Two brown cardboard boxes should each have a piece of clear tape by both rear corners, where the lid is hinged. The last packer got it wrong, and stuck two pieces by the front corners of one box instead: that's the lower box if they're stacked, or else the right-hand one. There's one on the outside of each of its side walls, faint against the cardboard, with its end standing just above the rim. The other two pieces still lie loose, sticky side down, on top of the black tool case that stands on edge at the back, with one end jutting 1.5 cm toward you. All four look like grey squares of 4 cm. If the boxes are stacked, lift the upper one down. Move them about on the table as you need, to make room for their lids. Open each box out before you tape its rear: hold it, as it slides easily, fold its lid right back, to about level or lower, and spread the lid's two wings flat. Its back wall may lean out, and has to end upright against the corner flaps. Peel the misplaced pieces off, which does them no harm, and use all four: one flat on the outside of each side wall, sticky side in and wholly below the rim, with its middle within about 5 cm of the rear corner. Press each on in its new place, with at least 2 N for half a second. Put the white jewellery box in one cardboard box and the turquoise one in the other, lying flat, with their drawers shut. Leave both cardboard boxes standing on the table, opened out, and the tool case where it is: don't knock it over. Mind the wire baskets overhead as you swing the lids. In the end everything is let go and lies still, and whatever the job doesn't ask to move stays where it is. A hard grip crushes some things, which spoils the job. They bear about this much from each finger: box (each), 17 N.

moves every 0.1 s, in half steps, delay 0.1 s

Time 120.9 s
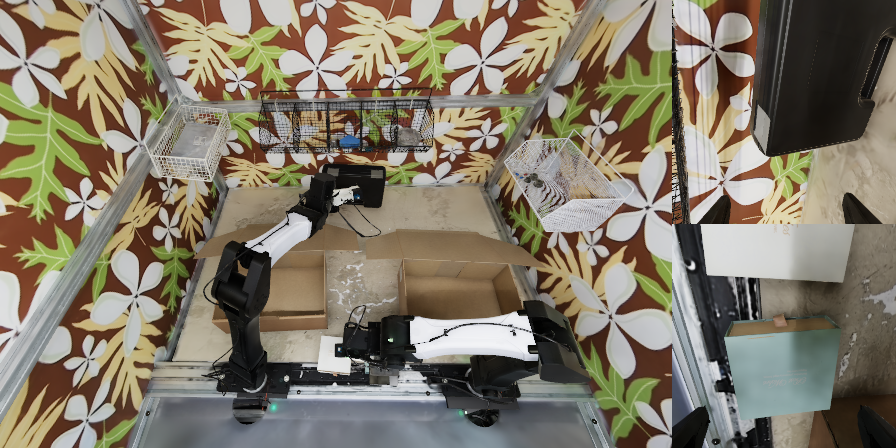C553 R517696287498599515504485599094 L488664412516542589510589456069

L488456513524510508500
L490460507520506503500
L491464505515502499500
L490468503513502498500
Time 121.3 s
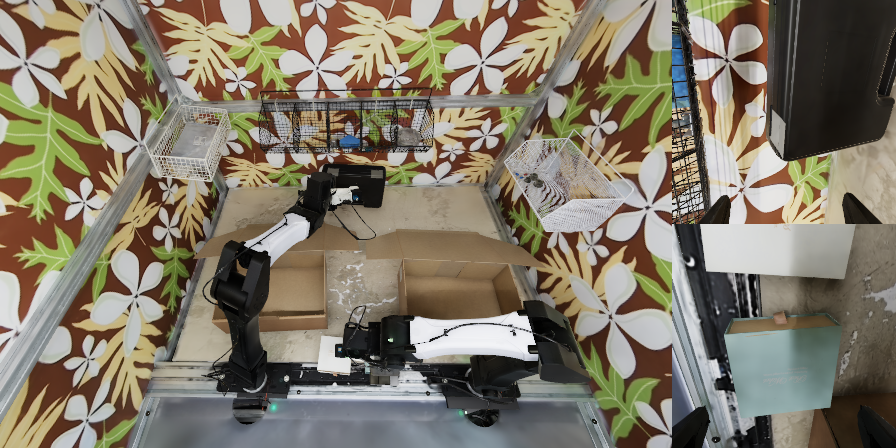C553 R518696287499599515504486599094 L488662414519537591502592462069

L487470502513500498500
L487472502510500497500
L492474502508500498500
L496480502505500497500
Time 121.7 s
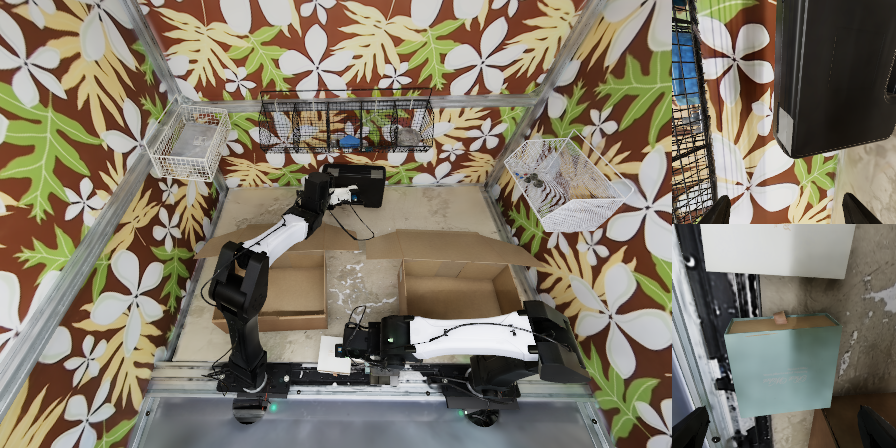C553 R518696287499599515504486599094 L486659414520534592502594465069

L500492500
hold
L500504500
L500506500
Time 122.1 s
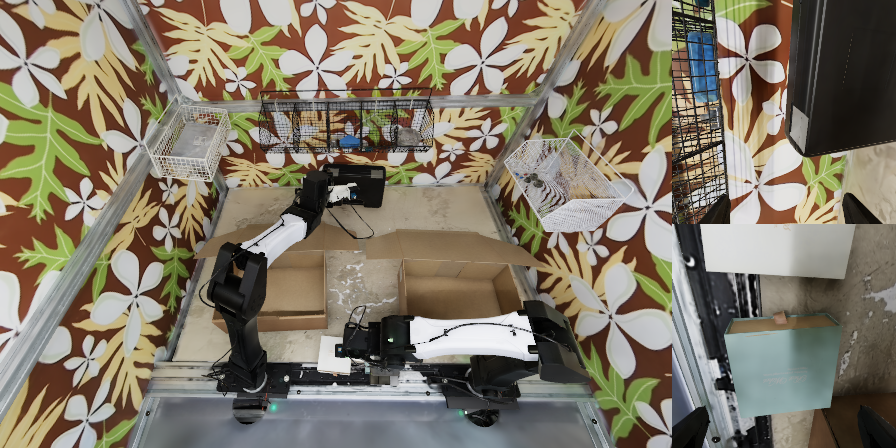C553 R518696287499599515504486599094 L486658414520532593503594467069

L500504500
L500504500
L500504500
L500504500
L500504500
L500504500
L500504500
R500514500 L504524521513502503500
R503528501 L508542541526506507500
R504542500 L509562558539508510500
R503548501500498500500 L513584570542510512500
R498548501 L513560561534508510500
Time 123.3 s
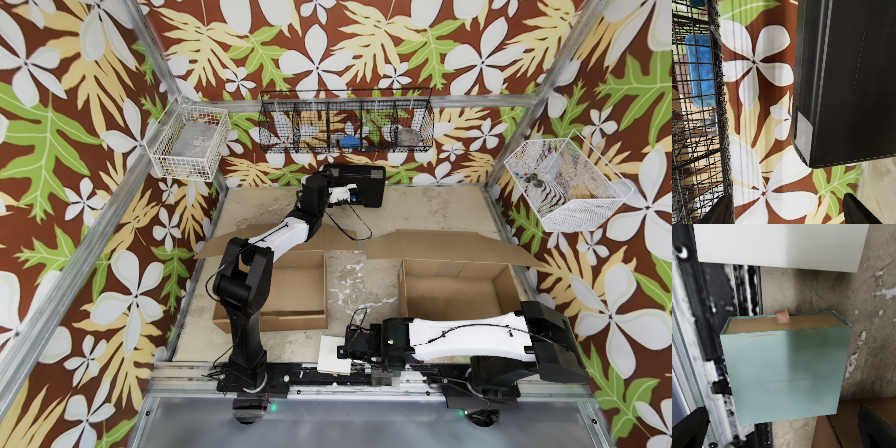C553 R520701287500599514503486599094 L487665421522521595500598478069

R495546503502496504500 L513520547528506506500
R493532504 L511480539523504502500
R491516505 L512464541520504499500
R490506507 L511476544515502499500
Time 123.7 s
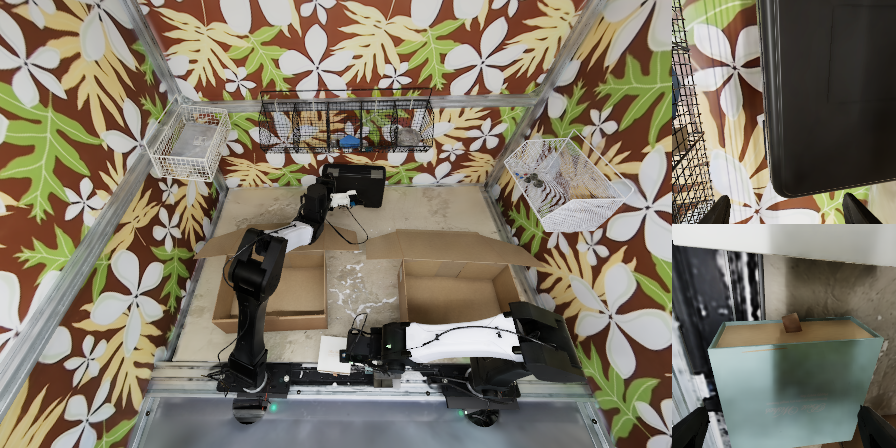C553 R520706287500599514502486599094 L488668427524513596497599488069

R495504512 L508502543507500501500
R498504514 L507520530
R499504516 L506526520
R499504516 L504526512497500504460
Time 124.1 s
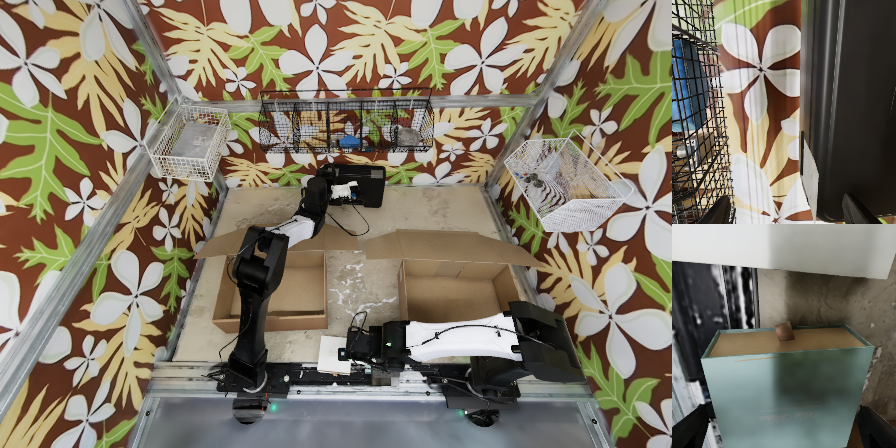C553 R519706288498599515502485599094 L489665431524509597499600491069

R499504516 L504524512497500504460
R498512514 L504524512497500504460
R499520512 L504524512497500504469
R498526510 L502524508497500504479
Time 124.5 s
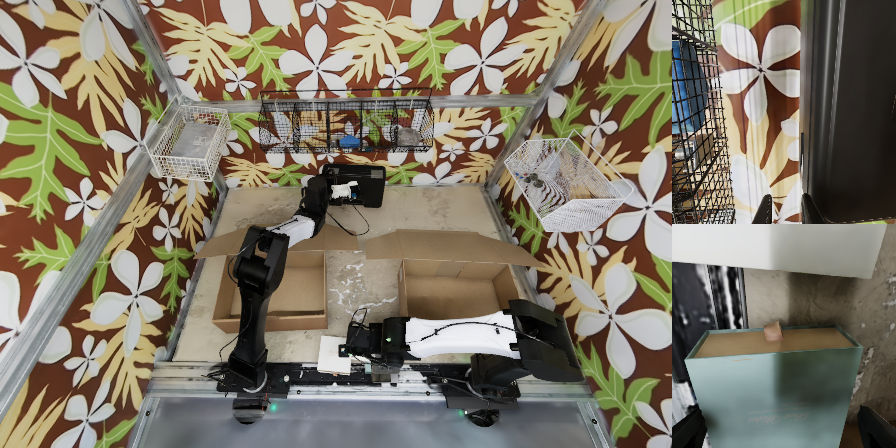C553 R519707290498599514502486599094 L489666432524509597498600492001

R499528512 L500518504
R498532510485500501500 L499508503
R496536509470500502500
R496528505472500503500
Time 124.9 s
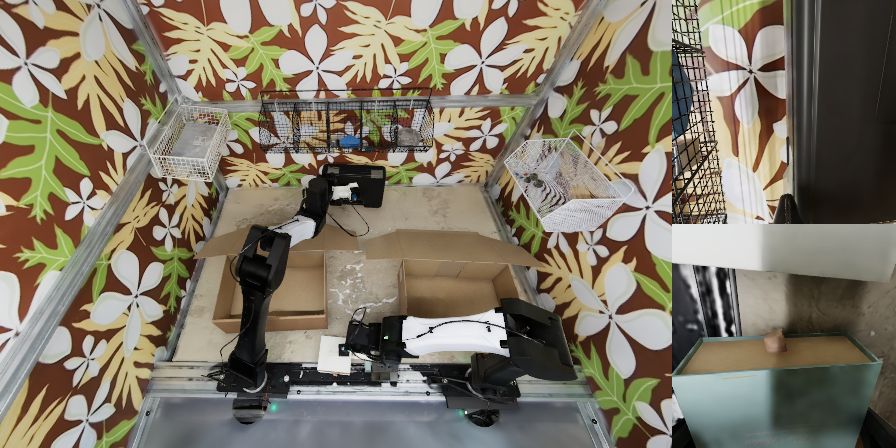C553 R520711291499599511502489599094 L489668432524510597497600491001

R495518498483498502500
R492504493493496504494 L498480496
R493502495496496502494 L496458493
R495502496 L478458475491494491499
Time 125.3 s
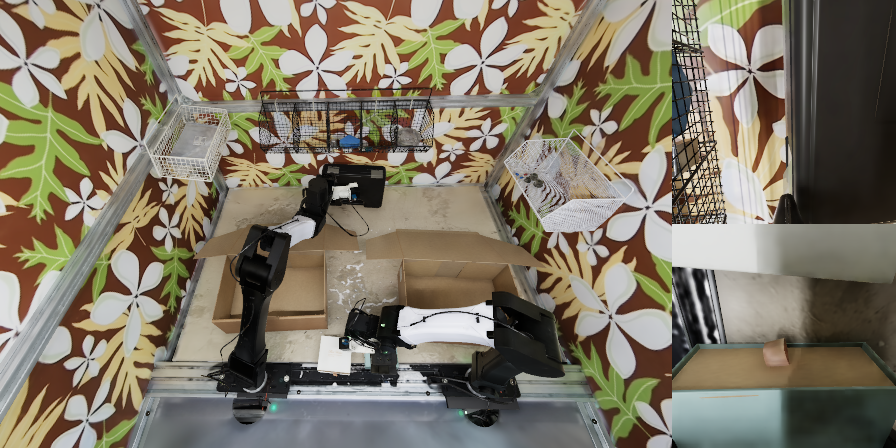C553 R520713292499600503503497600092 L489668432524510597497599490001

R495502496 L459460458485486483499
R493472490 L444464448481482476499
R493444486496498502506 L439470446482478473500
R491416482 L440478448482476473499
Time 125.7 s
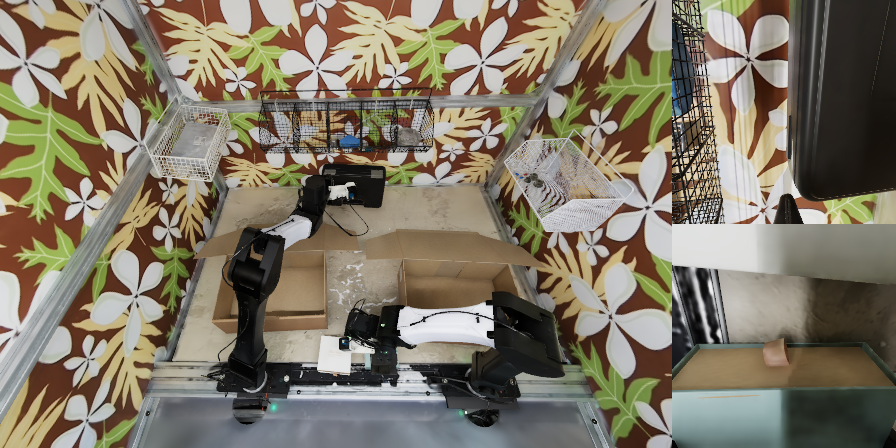C553 R520712292499600502502498600092 L485666428521516596502598483001

R496422484 L452486459485480479499
R510416488 L454490458485480479499
R524414490 L450488456486480478500
R529402492 L442488449484478477499
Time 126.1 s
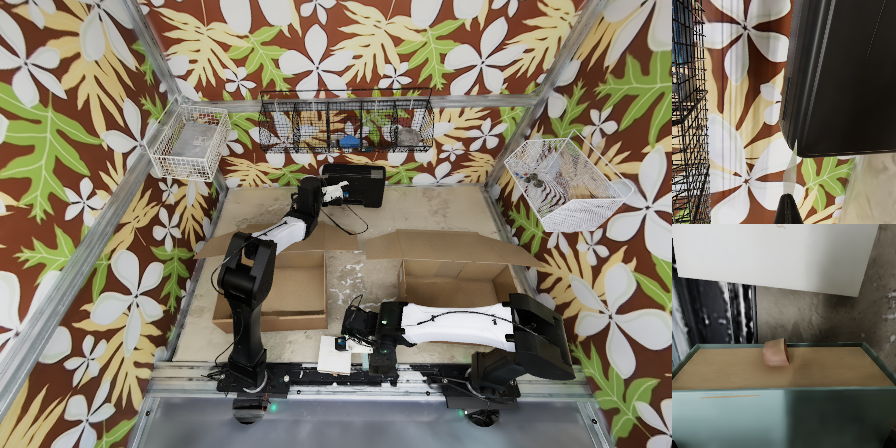C553 R518701290498600501500499600092 L478667423514525596514595473001

R523418493 L453480457489482479499
R529416492 L453476457489480479500
R534416492500504496500 L454482454486480478499
R535402493 L446490447484478477500
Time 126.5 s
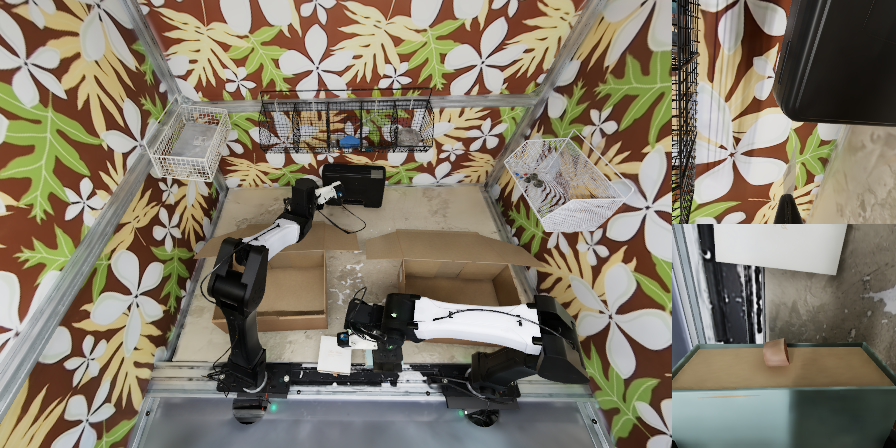C553 R520689290498600501500499600092 L472666418509531595524592468001

R530418493 L454490454487482480500
R548428502 L448492450485478479500
R567436513500506496500 L444494443481476476500
R566442516501506497500 L444496443482478478500
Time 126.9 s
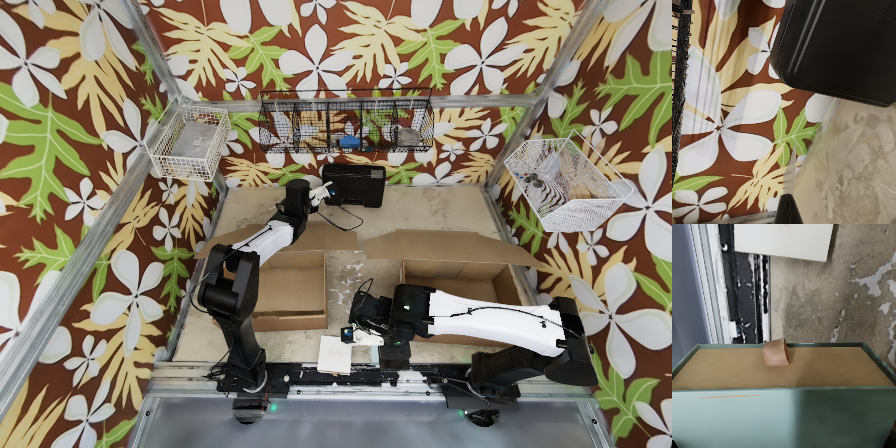C553 R522679290497600501501499600092 L467667413505537593533587463001

R573454528 L444494443484478477500
R580472533 L447496444484478477500
R591486541503502496500 L448502441481478476500
R574494527 L461500450484482481500
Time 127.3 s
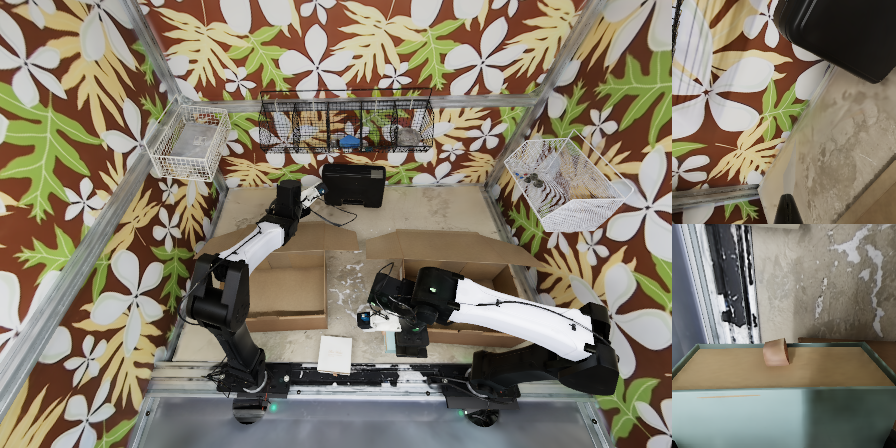C553 R534673297496600501506499600092 L458667407499546589547579460001

R571496524 L463500449484484481500
R574498530501496497500 L461502446483484480500
R587498539 L455502442482482478500
R572496526 L463498449486484480500
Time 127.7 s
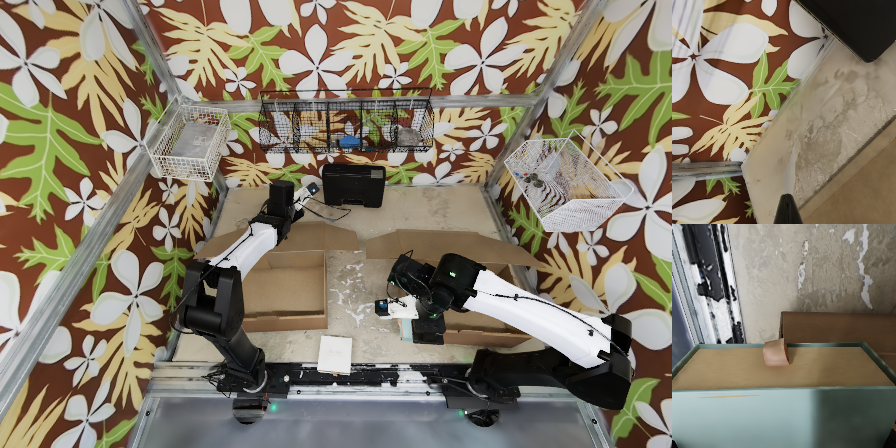C553 R545673303497600502509499600092 L451667402495554584556571458001

R567496522501494497500 L466502448486484480500
R571498524501494497500 L467506445483484480500
R583498531 L458506440481482476500
R565496523 L466500448486486480500
